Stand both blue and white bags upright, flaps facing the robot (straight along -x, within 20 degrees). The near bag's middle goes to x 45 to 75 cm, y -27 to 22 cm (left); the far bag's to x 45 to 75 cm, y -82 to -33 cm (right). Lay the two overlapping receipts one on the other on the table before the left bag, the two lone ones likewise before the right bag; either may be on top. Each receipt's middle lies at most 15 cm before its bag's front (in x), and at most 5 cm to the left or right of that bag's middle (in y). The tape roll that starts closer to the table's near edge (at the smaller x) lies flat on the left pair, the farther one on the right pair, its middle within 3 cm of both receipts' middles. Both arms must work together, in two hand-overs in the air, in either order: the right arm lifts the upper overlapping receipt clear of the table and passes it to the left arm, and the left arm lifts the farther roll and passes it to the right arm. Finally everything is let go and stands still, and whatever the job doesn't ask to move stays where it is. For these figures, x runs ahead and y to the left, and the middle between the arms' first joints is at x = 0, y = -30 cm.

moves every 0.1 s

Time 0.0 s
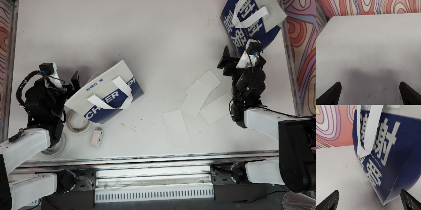C580 R571667330514527595599501486093 L414678311491547588600505507094

R499492495500500500460 L497491503500501500460
R498483490499501500460 L495483505499501499460
R500461481498504499475 L497459510498507497475
R503443474496506499495 L501437515497512494495
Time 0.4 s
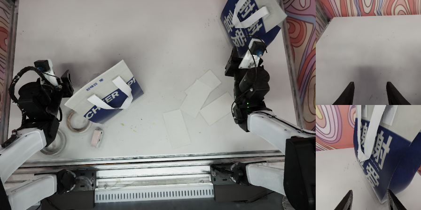C580 R571662328514527595599501485052 L412675312492549587600504507052

R508433471492509498500 L514424511494519491500
R513433472487512498500 L528429501489525489500
R515438476481512497500 L540442489484529488500
R516447477475511497500 L545450481482530487500
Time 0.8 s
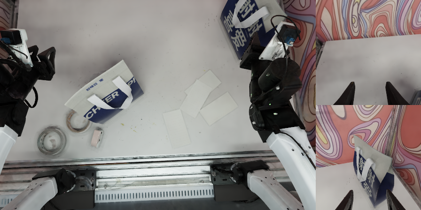C580 R573631323521523595598502478050 L415643319511545589599497489050

R517455487470507497500 L548450472483530487500
R517457495468502497500 L549445466487530488500
R517476517466493496500 L548449452491531489500
R516497533463484496500 L546454441493532489500
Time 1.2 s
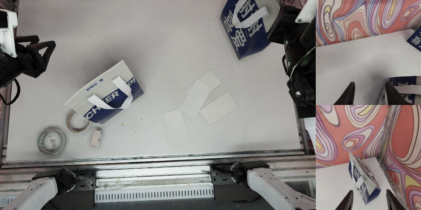C580 R578606327526538589596495474050 L427622315538549578592485464050

R510525545462471495500 L538471424497531491500
R504539550464461496500 L530479414502531493500
R497539538470458497500 L518495409506528497500
R491530527476458499500 L512508408509528500500
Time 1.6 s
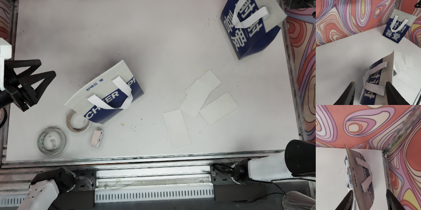C580 R586613349506566575599485506050 L435614290560545566578484439050

R485517507483467500500 L510515425507524502500
R484507495489476501500 L510513440507521502500
R484506486492485501500 L512507461505516500500
R488504488495491501500 L512504474503512498500
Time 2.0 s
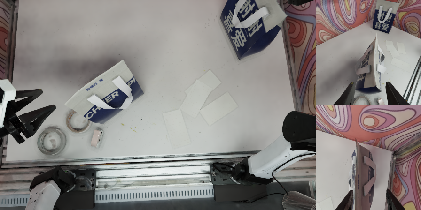C580 R585615351492573568595486527050 L435617275567545560569492428050

R492504492496494501500 L511500484501508496500
R495502494497496501500 L509498489500506496500
R496502495498497501500 L507498492500504496500
R496501498 L506497493500503495500
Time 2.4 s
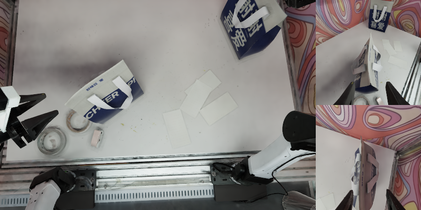C580 R583616349489574566594486531050 L437618272570544557565494424050

R498502499 L504497495499502496500
L503498497499501497500
L502499498
hold
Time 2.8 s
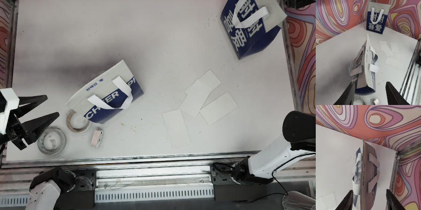C580 R583616349488575565594487532050 L438617271572542555564491423050

hold
hold
hold
R497507500500499500500 L502507503
R495514499500497500500 L505514505
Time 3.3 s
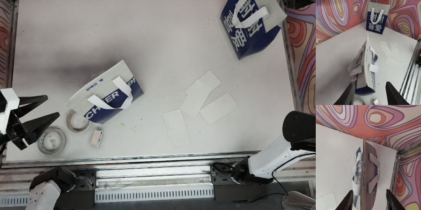C580 R583619349487576564594488533050 L439618271573541555564490423050

R493522502500496500500 L510523510500500500500
R491516505504495499500 L513526514
R491507512508496499500 L514527520502499503500
R491503518509497499500 L512524524503497503500
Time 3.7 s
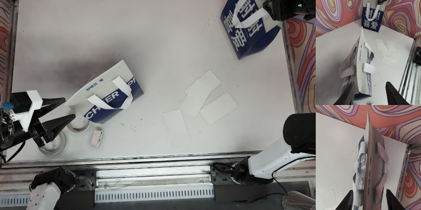C580 R581633350484580558593492536050 L445628272576541550559486421050

R492495517510498498475 L508517525504495503476
R494492514509498499475 L504510523505494503476
R496492508506499499487 L499502519506494503487
R497489505505499499500 L497497515505495503500
